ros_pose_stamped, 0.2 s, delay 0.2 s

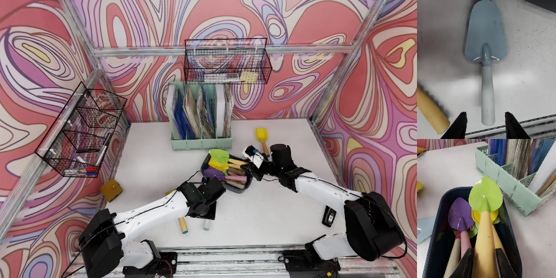R 347 -83 138, 50 70 -52, 84 -54 8, 24. L 162 92 90, 17 -12 -98, -16 -98 10, 41. Camera -102 69 872, 63 1 -78, -1 -100 -2
right_pose: {position: {x: 0.3473, y: -0.0832, z: 0.1384}, orientation: {x: -0.756, y: -0.433, z: -0.446, w: 0.206}}
right_gripper: {position: 0.0238}
left_pose: {position: {x: 0.1621, y: 0.0922, z: 0.0897}, orientation: {x: 0.991, y: -0.074, z: 0.091, w: 0.056}}
left_gripper: {position: 0.0414}

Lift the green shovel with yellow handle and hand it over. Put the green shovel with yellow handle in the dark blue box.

right_pose: {position: {x: 0.3474, y: -0.0834, z: 0.1388}, orientation: {x: -0.756, y: -0.431, z: -0.448, w: 0.206}}
right_gripper: {position: 0.0099}
left_pose: {position: {x: 0.1702, y: 0.0915, z: 0.0892}, orientation: {x: 0.989, y: -0.075, z: 0.115, w: 0.059}}
left_gripper: {position: 0.0427}
